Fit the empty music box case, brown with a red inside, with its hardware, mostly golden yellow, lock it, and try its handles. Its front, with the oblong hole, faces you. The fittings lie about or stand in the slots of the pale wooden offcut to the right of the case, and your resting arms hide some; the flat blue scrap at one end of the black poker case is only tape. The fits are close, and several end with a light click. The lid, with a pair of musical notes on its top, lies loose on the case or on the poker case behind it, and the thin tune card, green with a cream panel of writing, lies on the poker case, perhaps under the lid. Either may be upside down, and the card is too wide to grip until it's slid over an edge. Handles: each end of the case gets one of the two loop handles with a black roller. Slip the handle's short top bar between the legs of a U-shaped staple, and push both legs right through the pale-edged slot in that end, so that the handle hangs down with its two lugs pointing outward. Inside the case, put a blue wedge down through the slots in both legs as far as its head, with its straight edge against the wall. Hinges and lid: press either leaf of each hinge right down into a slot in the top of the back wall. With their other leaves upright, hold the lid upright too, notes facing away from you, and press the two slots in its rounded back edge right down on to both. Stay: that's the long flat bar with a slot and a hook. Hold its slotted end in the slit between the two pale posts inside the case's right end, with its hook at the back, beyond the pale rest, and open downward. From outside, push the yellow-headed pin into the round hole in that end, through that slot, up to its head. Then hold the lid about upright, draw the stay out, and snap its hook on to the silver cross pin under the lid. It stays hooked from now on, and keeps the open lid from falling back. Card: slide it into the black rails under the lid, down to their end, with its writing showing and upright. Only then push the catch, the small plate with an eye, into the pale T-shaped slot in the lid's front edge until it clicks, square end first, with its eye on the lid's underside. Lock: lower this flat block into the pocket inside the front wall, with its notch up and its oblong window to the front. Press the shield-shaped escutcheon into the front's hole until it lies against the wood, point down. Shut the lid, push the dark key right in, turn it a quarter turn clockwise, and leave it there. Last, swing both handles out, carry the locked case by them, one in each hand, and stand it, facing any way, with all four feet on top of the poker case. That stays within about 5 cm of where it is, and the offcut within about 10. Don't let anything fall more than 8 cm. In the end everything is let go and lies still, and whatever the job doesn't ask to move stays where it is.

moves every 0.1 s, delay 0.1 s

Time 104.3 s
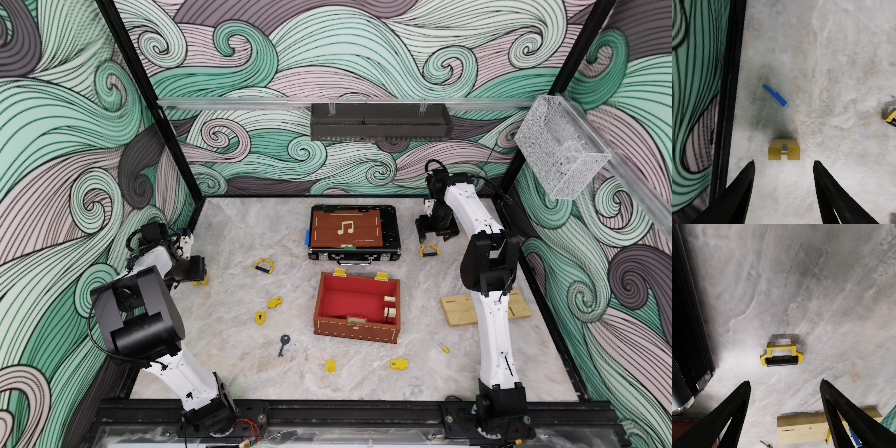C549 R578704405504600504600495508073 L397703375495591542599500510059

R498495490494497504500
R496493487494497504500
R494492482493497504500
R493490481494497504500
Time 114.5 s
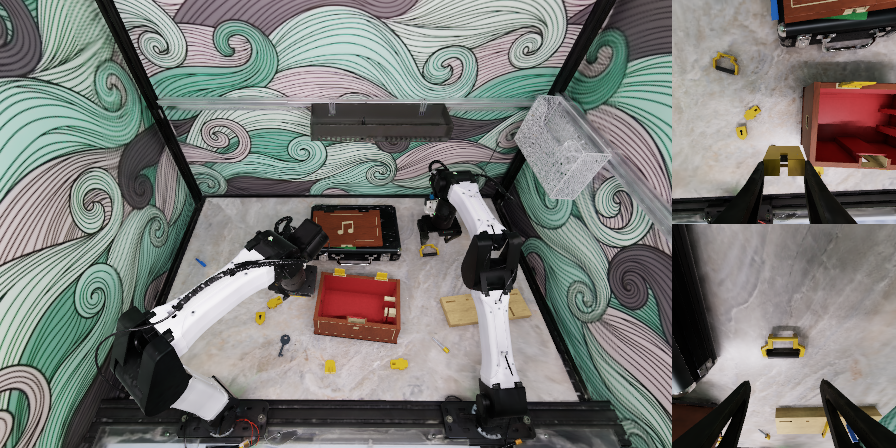C549 R578703403500600499599500510073 L478677348500595530600503491039

L528496487501495506490
L520498489501496505490
L518498490502495505490
L521498490502495506490
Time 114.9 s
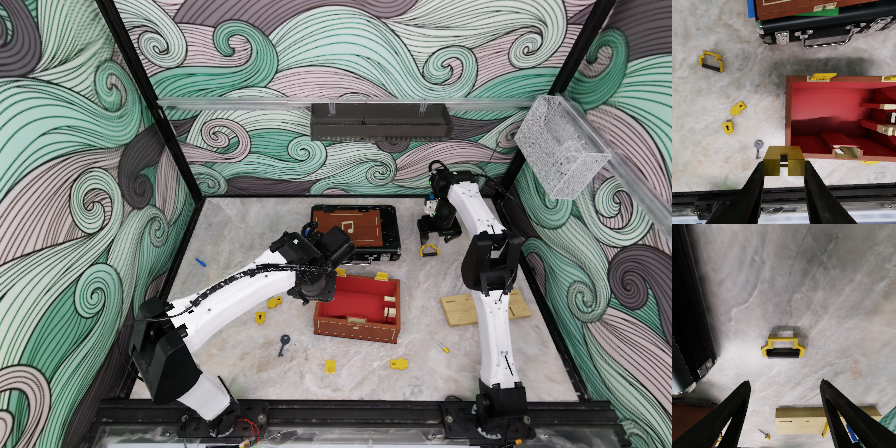C549 R578703403500600499599500510073 L488675344499595531599505490039

L529497489503496506490
L521499491503497505490
L518502491503496506490
L519502491504496506490
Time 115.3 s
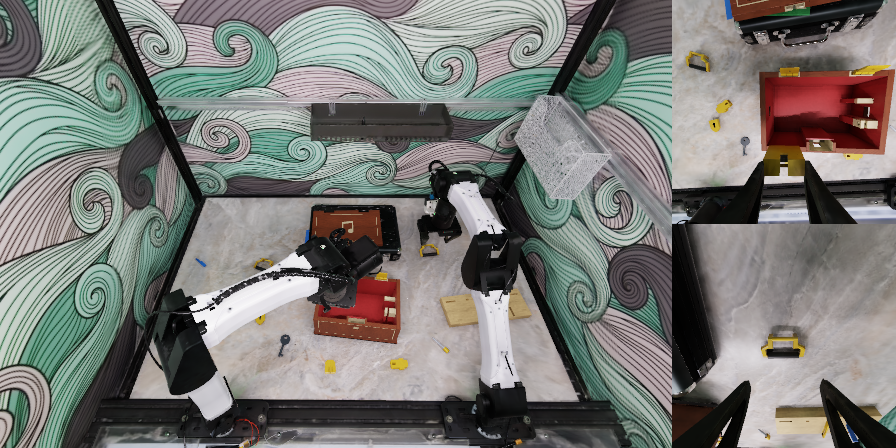C549 R578703403500600499599500510073 L499674340498595532599506488039

L528502491506497506490
L520503492505498505490
L514508494506498505490
L509510497507498505490
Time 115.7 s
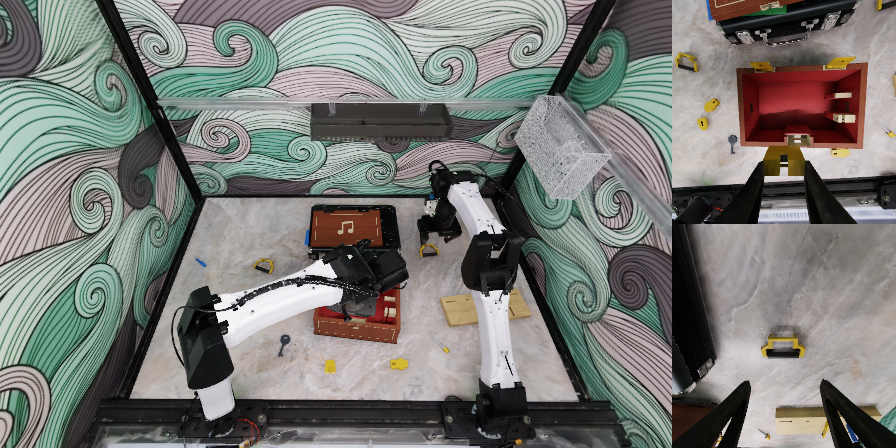C549 R578703403500600499599500510073 L509674336498594535599507486039

L510511499507499505490
L512512499507499504490
L508513500506499503490
L503512502506498502490
